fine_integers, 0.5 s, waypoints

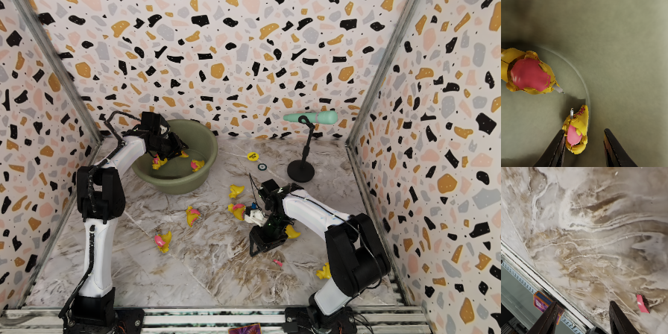R 179 -130 78, -27 37 -89, 43 -78 -46, 49. L 592 164 98, 49 -49 -73, 21 -74 64, 36. Camera -161 -72 876, 65 -4 -76, -2 -100 3
17931,-13014,7786,-25973,-6860,2375,4897,59186,16444,9841,24039,4929,5397,3613

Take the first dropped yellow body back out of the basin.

17933,-13014,7793,-25973,-6861,2374,4958,58383,16063,6757,24107,5020,4494,3568
